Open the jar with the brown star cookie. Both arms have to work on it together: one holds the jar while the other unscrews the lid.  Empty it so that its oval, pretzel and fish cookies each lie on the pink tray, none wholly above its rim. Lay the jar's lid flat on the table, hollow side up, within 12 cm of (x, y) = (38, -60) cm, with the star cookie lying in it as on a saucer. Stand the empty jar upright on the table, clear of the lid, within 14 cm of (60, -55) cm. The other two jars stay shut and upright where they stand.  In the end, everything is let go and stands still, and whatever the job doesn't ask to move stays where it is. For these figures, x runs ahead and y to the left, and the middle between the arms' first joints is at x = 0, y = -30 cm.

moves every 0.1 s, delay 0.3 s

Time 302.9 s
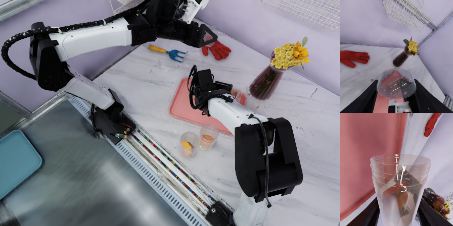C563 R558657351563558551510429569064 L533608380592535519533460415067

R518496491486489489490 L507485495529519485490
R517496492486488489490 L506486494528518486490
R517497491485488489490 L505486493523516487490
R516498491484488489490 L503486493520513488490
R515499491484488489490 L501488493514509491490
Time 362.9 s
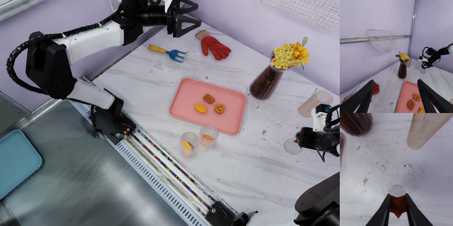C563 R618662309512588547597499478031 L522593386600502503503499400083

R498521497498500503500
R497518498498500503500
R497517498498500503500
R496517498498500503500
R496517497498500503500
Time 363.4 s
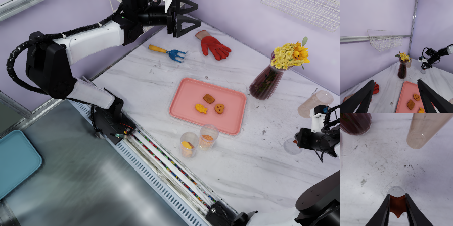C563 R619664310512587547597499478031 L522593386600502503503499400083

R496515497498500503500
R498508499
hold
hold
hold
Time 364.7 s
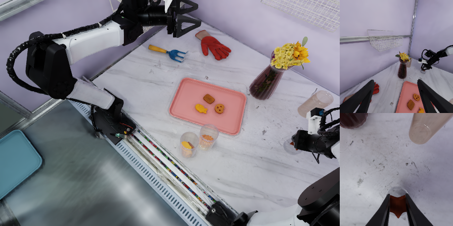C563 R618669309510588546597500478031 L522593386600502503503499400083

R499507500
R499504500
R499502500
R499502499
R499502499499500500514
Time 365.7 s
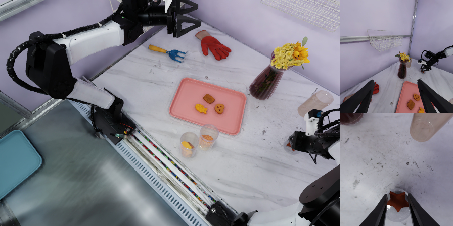C563 R618672309510588545597500478040 L522593386600502503503499400083

hold
hold
hold
hold
hold
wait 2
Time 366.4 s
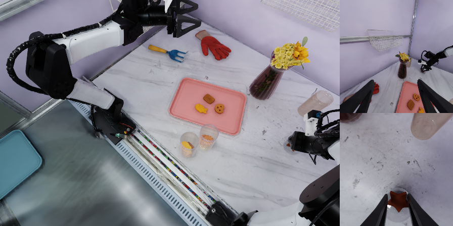C563 R618672309509589545597501478040 L522593386600502503503499400083

hold
R502499500
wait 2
R501498501
R501498501
R501498501
R502492500
R501486500
R501469500
R499455500
R498438498
R495428496
R493438494
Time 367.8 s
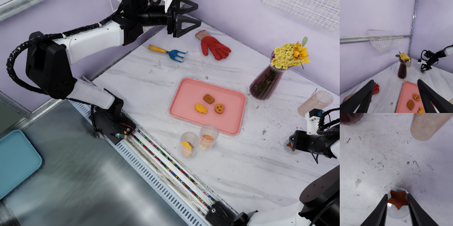C563 R618668309508590544597502478040 L522593386600502503503499400083

R490455492
R489479491
R489492492
R492494494
R496492497
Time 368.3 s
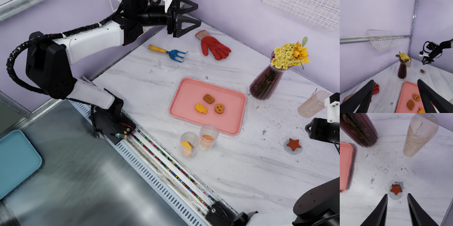C563 R619648310510588546597500478040 L522593386600502503503499400083

R498491498
R498490499
R499490500502500497500
R500491500502500497500
R500495500
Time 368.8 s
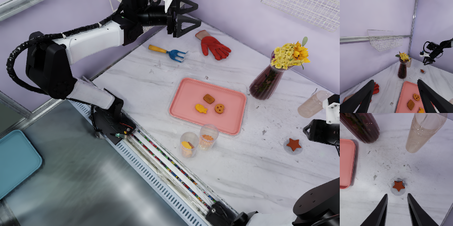C563 R617648308508590543597502478040 L522593386600502503503499400083

hold
R500504500
R501504500
R501504500
R500505499
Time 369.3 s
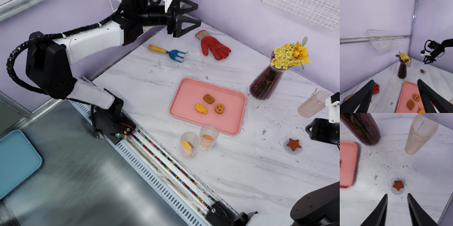C563 R617645308510588545597500478040 L522593386600502503503499400083

R499505499
R499504499
R500502499
hold
hold
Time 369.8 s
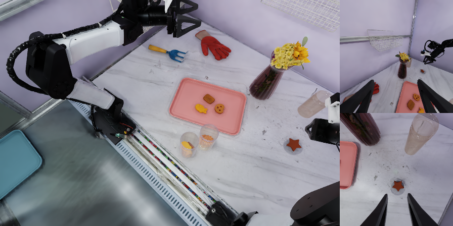C563 R617646308510588545597500478040 L522593386600502503503499400083

R500502500499498500540
R500504500498495500540
R500507499495489499522
R499511499493484498500
R499513499491479498500
R499512498491476497500
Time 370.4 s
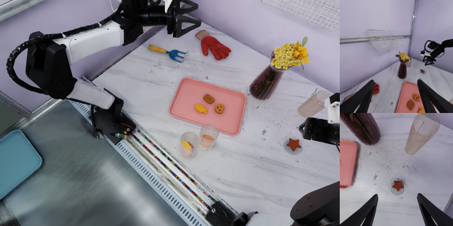C563 R617646308510589545598499481079 L522593386600502503503499400083

R499511497490474496500
R498512496490473496500
R498513496490473496500
R498514495489473496500
R497514495489472497500
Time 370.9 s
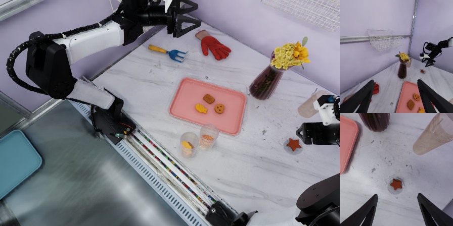C563 R618651308503593538600494507080 L522593386600502503503499400083

R496513496489472497500
R495513496489472497500
R495514496488472497500
R495514495488472497500
R496514495488472498500
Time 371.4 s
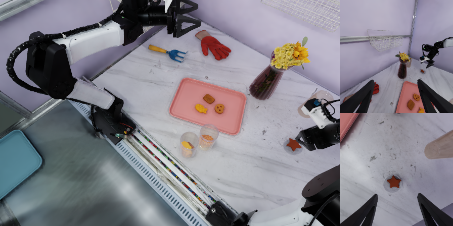C563 R618656307498596527592491538080 L522593386600502503503499400083

R495514494488472498500
R496515493488472498500
R495515493488472498500
R496514493487472498500
R496514494487473498500
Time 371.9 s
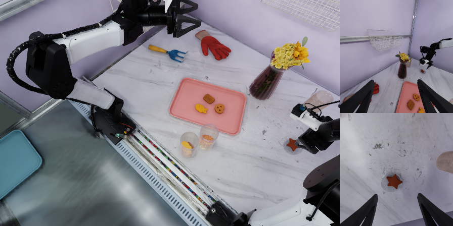C563 R618661306498599516574491566080 L522593386600502503503499400083

R496513494488474498500
R496513493489479499500
R496512493491484500500
R496513493493490502500
R496514494494493502500
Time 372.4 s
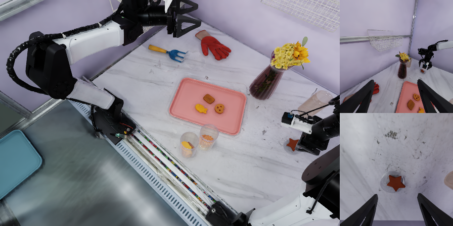C563 R618665306501600505550495586080 L522593386600502503503499400083

R495516495495496503500
R494515495495497503500
R493516494495498504500
R492517494496498504500
R492516494496498504500
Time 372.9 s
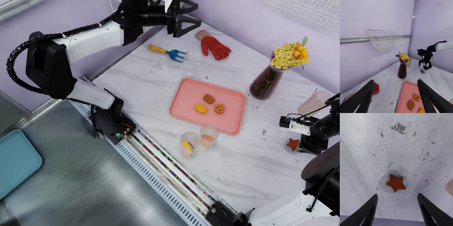C563 R619667305503600503544496590080 L522593386600502503503499400083

R492515494496498504500
R493512495496498504500
R493511495496498504500
R492511495496498504500
R492510494495498504500
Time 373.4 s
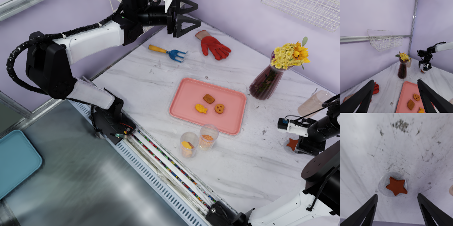C563 R619670305503600503544496590080 L522593386600502503503499400083

R492510494495499505500
R492509494495499505500
R492508494496499504500
R494502496497499503500
R497499498
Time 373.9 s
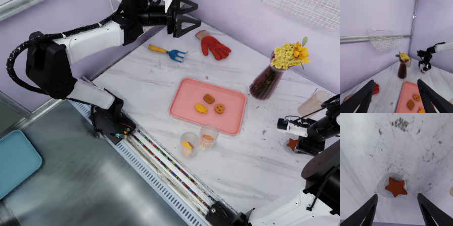C563 R619672305502600501543498590080 L522593386600502503503499400083

R498499499
hold
R502499501
R502499502
R502499502
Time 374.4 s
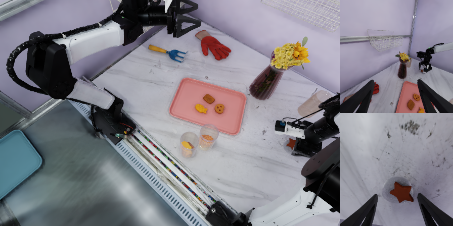C563 R617672303499600498542503591080 L522593386600502503503499400083

R502499502
R502499501
hold
hold
hold
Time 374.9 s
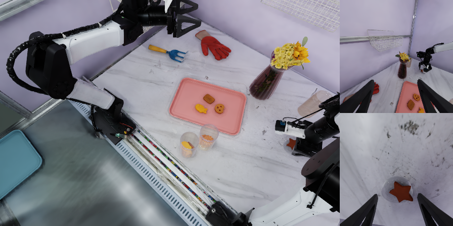C563 R617672304499600498542502591080 L522593386600502503503499400083

R500500500500500499495
R500501500500500499495
R500501500501500500495
R500501500501500500495
R500501500501500500495
R499501500501500500495
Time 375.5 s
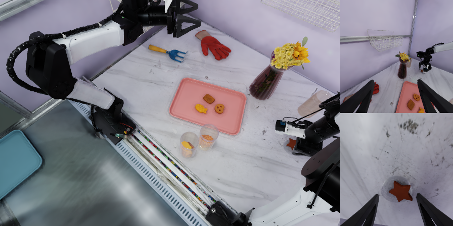C563 R617672304500600498542502591075 L522593386600502503503499400083

R499501499500500500495
R498501499500500501495
R498500499500500500495
R499499499500500500495
R499499499500500500495
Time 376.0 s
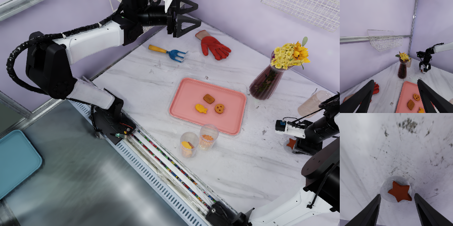C563 R618673304500600499542501591066 L522593386600502503503499400083

R500498501501500500495
R500498501501500500495
R500498501501500500495
R500498501501500500495
R500498501501500500495
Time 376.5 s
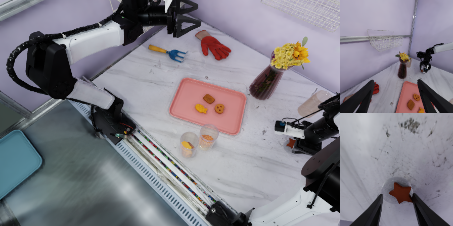C563 R617673304500600498542502591057 L522593386600502503503499400083

R500498501501500500495
R500498501500500500495
R500498501500500500495
R500498501500500500495
R500498500500500500495
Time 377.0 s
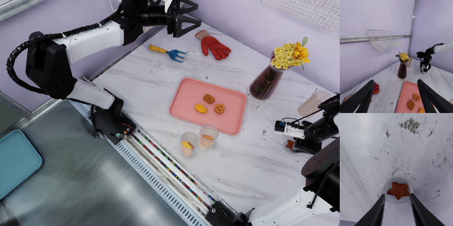C563 R617673304499600498542502591049 L522593386600502503503499400083

R500498500500500500495
R500498500500500500495
R500498500500500500495
R500498500500500500495
R501498501
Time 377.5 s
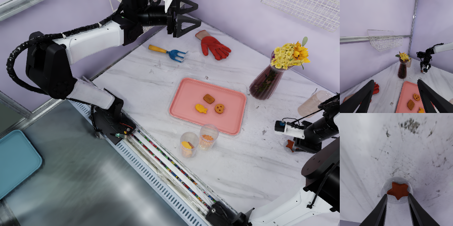C563 R617673304499600498542502591040 L522593386600502503503499400083

R501498501
R501498501
R501499501
hold
hold
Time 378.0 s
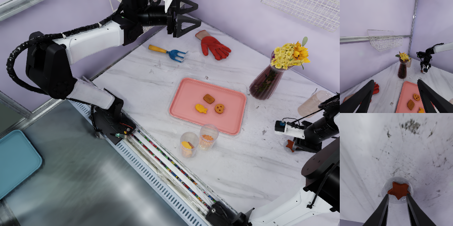C563 R617673304499600498542502591036 L522593386600502503503499400083

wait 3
R500494500
R500487500
R500470500501500500534
R499456499500500500534
R497443497500500500519
R495437495
R492450491498500502500
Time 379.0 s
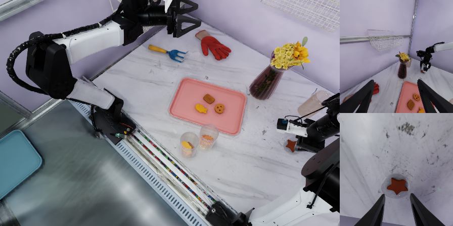C563 R618666305500600499542501591069 L522593386600502503503499400083

R490464489497500504500
R488485489495500505500
R491496491496500504500
R494502494497500503500
R496504496498500502500
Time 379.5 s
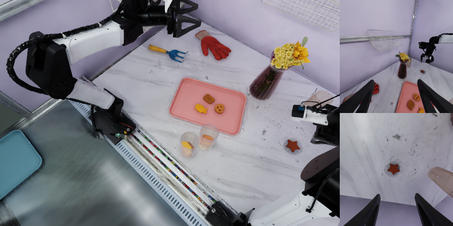C563 R619646305502600502542498591069 L522593386600502503503499400083

R498504497
R498504497
R498504498
R498504498
R499503498
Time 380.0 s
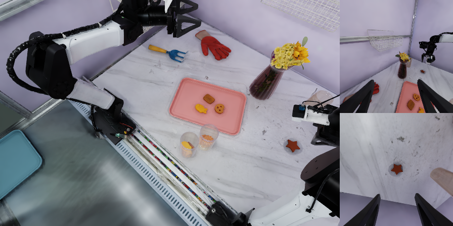C563 R617645304500600500542500591069 L522593386600502503503499400083

R499502498
R500501499
hold
hold
hold
hold
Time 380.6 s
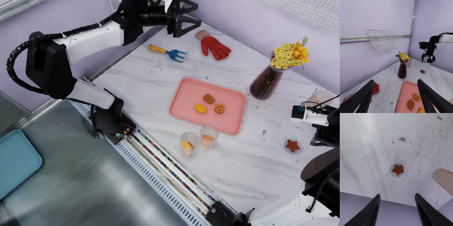C563 R617646304500600499542501591069 L522593386600502503503499400083

hold
hold
hold
hold
hold
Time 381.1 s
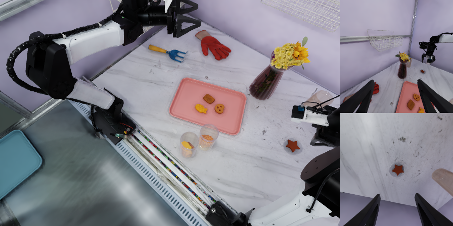C563 R617646304500600499542501591069 L522593386600502503503499400083

hold
hold
hold
hold
hold
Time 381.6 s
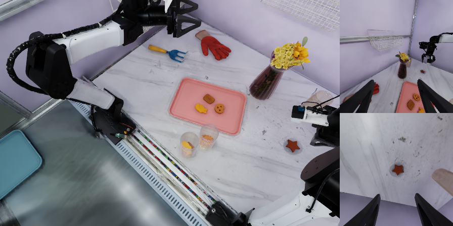C563 R617646304500600499542501591069 L522593386600502503503499400083

done
